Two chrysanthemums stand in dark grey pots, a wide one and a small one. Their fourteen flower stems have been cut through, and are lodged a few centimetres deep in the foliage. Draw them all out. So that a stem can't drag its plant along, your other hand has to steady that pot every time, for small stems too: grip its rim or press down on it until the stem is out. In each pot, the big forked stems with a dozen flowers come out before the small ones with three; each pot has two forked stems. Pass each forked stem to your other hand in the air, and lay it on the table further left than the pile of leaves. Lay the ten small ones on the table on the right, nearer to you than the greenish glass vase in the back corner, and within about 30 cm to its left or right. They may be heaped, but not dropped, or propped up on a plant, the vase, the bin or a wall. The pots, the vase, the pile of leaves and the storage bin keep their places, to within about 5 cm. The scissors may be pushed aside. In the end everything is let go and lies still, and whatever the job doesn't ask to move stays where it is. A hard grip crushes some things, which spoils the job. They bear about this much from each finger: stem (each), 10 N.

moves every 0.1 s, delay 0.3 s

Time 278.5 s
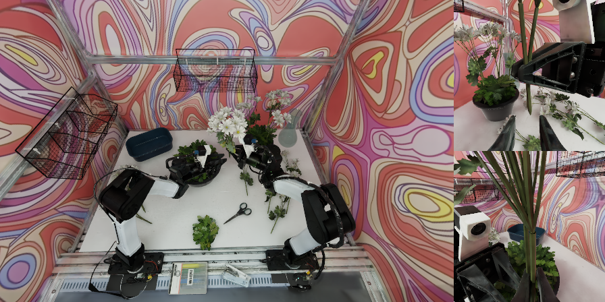C550 R505650382413497549549501587005 L503661377591487539539498408028

hold
hold
hold
hold
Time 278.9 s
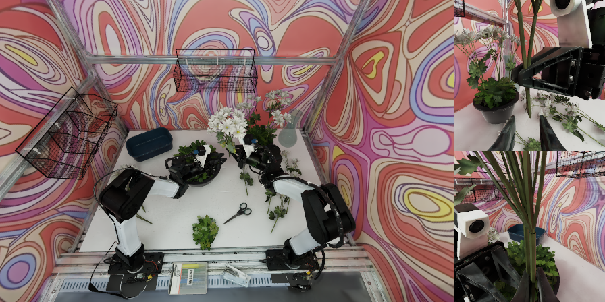C550 R505650382413497549549501587005 L503660377591485539539499408028

hold
L508499502
L515497505
L519498507
L517506508498499502500
L513513508497498504500
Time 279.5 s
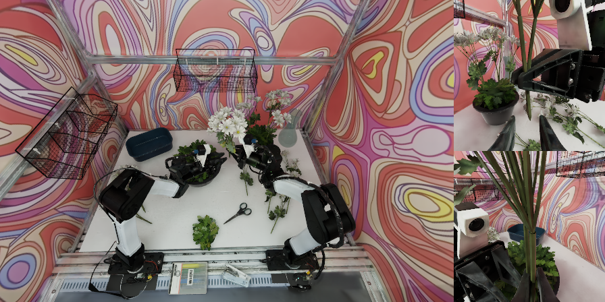C550 R505650382413497549549501587005 L504659378591484538539499408028

L510514508496498504500
L510513508497498504500
R499500498 L511512507497498503500
R497500496 L511512506498499503500
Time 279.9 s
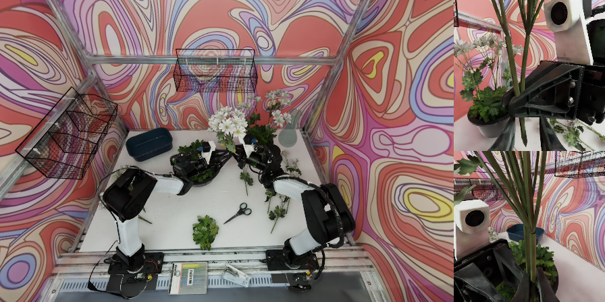C550 R506650382413497550550501587005 L509656379591482537538500408028

R495501494500496500500 L511511506498499503488
R494500493500496500500 L512511505498499503488
R493501492500495500500 L510512505497498503493
R491502490499494500500 L508512505497498504500
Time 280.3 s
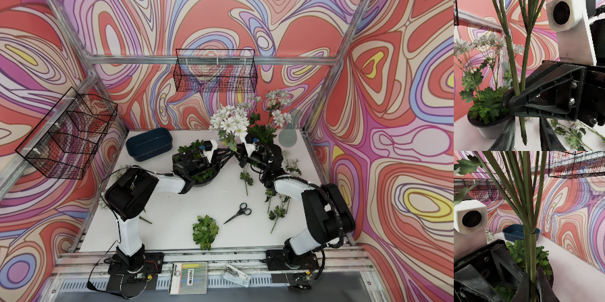C550 R507650384415497553553501585005 L511655380591482538538500408025

R490502489499493500500 L507513505497498504500
R490502489499493500500 L507513504497498504500
R489502489499493500500 L506513504497498504500
R489502489499493500500 L506513504497498503500
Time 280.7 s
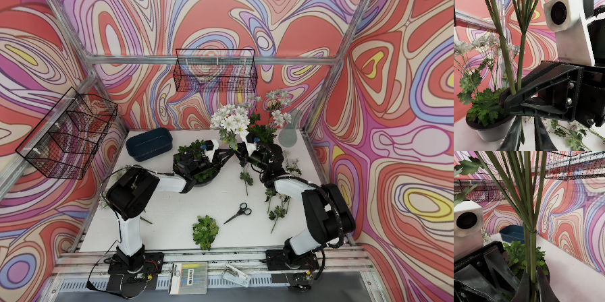C550 R508650385417496555555501584004 L512655380591482537538500408017

R489502489499493500500 L506513504497498503500
R489502489499493500500 L506513504497498503500
R490502489499493500500 L501514502497498503512
R489503489499493500500 L496515500497498503512
R489503489499493500500 L493516497497499504507
R490503490499493499500 L491517494497500504500
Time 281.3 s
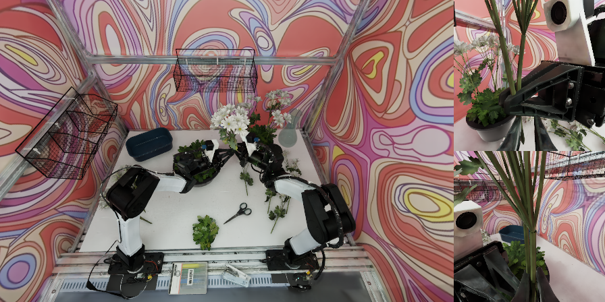C550 R508650385417496555555501583004 L512655381591482538538500408019

R492503492499494499500 L490516494497500504500
R496503495499496499500 L491513496497500503500
R508503508499504500500 L491508495
R513502515499508500500 L489506494
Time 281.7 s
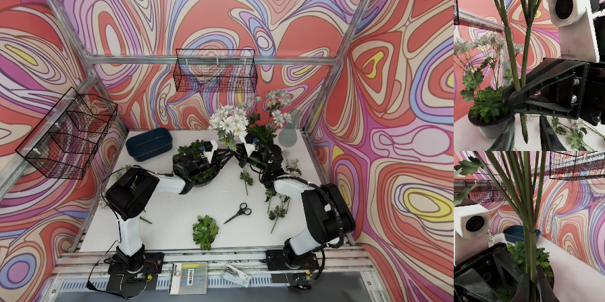C550 R505650382413496549549501587004 L510657380591483539539500408028

R513502515499509500500 L487504494
R510502512499508500500 L486502495
R506502509499506500500 L488499496
R503502505499503500500 L491498496
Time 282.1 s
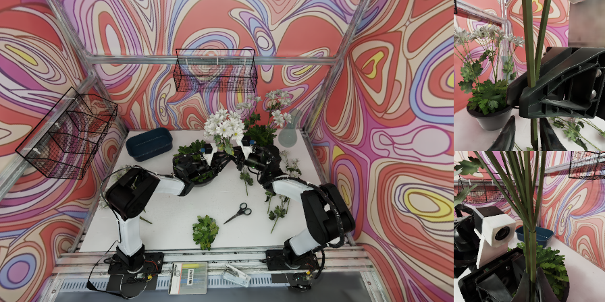C550 R503650378410496543543500590004 L509660379591486539539498408028

R502502503 L493498496
R501502501 L493499496
L493500496
L494500496
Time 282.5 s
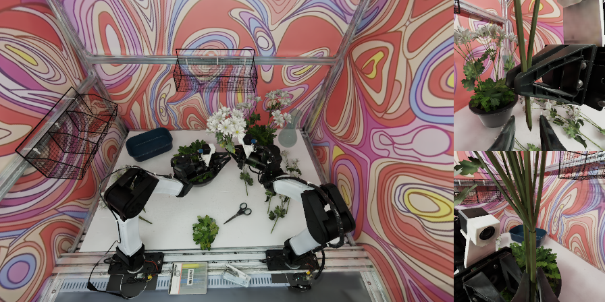C550 R504650381412496548548501588004 L508661379591485539539498408028

L495499498
L497498499
hold
hold
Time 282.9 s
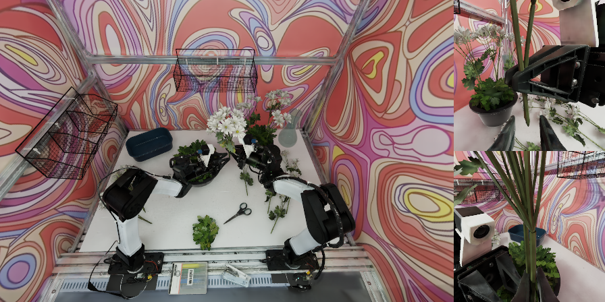C550 R505650381412496548548501588004 L507660378591486539539498408028

hold
hold
hold
L503502502
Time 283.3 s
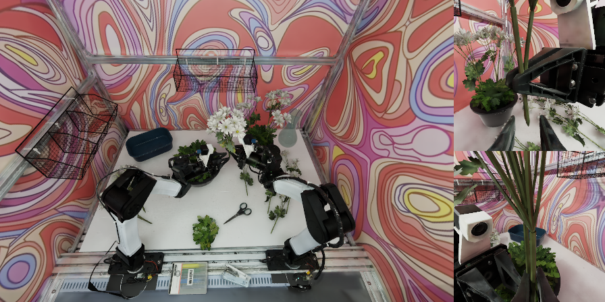C550 R505650381412496548548501588004 L506660378591485539539499408028

L505502504
L509503505
L512503507
L515502508
L516504509
L514507507
L514509507497499502500
L514509508497499502500
L515509508497499502500
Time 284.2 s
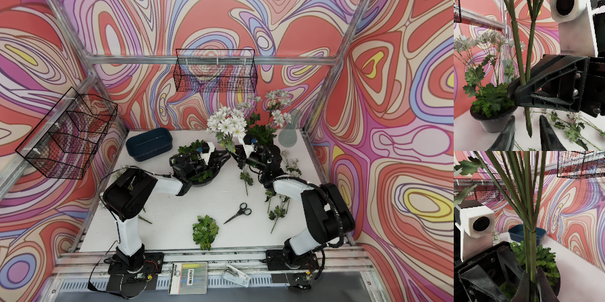C550 R505650381412496548548501588004 L508658379591483538539500408028

L514509508497499502488
L513508507498499502488
L511508506498499502493
L510509506498499502500
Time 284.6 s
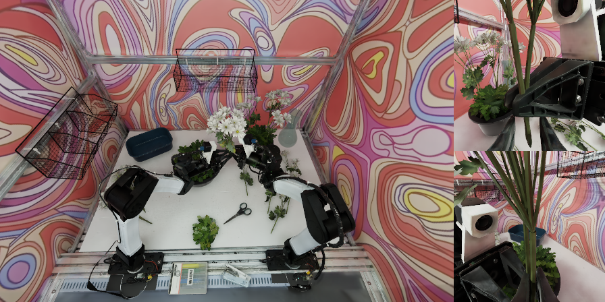C550 R505650381412496548548501588004 L510657380591483538539500408023

L510509505
L509509505
L509509504
L509509504
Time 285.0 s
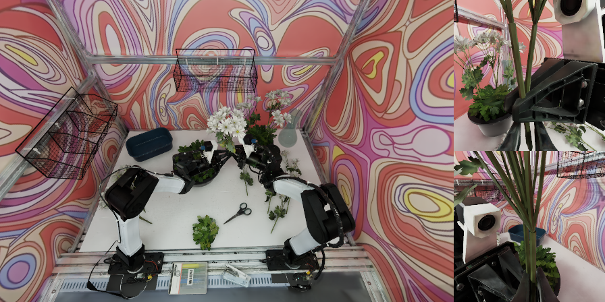C550 R505650381412496548548501588004 L510657380591484538539499408017

L507508503
L504506503
L501503502
hold
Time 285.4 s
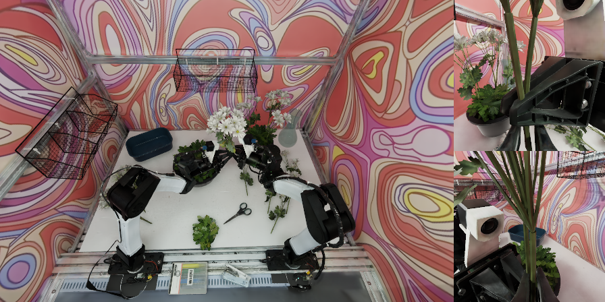C550 R505650381412496548548501588004 L512658381591485539539499408017

hold
hold
hold
L500500500500500500495
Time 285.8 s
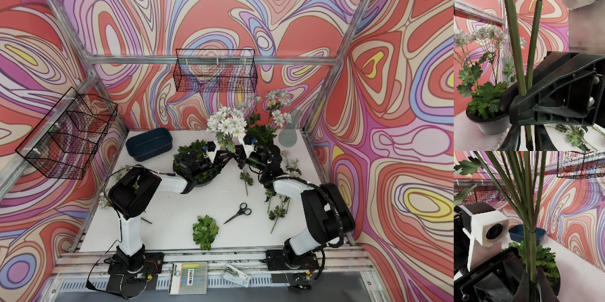C550 R505650381412496548548501588004 L513659381591486539540499408017

L500500500500500500495
hold
hold
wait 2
L500500500500500500494
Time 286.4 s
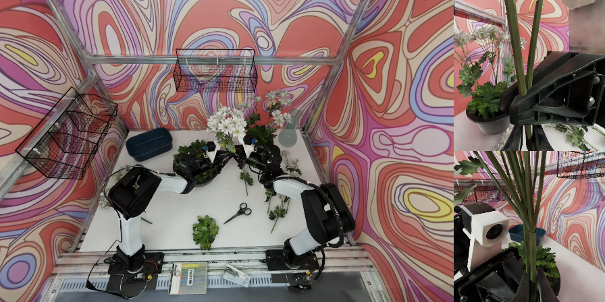C550 R505650381412496548548501588004 L513659381591486539540499408012

L500500500500500500494
hold
hold
hold
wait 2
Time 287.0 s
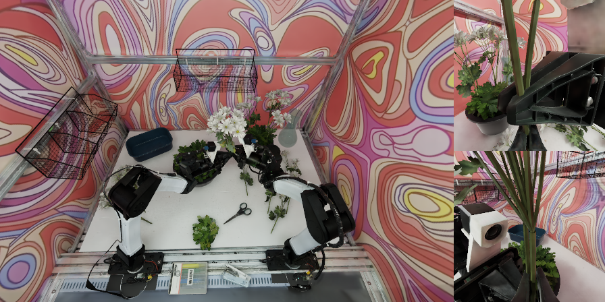C550 R505650381413496548548501588004 L513659381591486539539499408004

hold
hold
hold
R500500500500500500520
R500500500500500500519
R500500500500500500510
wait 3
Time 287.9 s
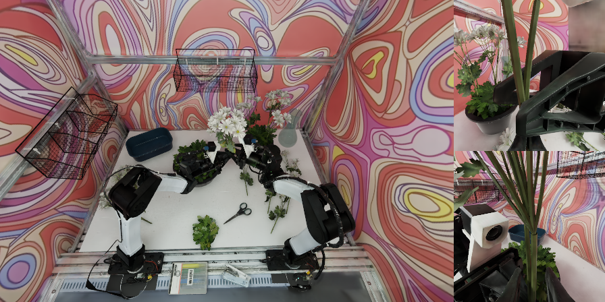C550 R505650381412496548548501588023 L513659381591486539539499408004

R512501494
R523502487
R527500486 L486501494499499501500
R522491486503500501500 L472503489498498502500
R514488489504499501500 L465504484497497503500
R518496496503500501500 L459498484495493505500
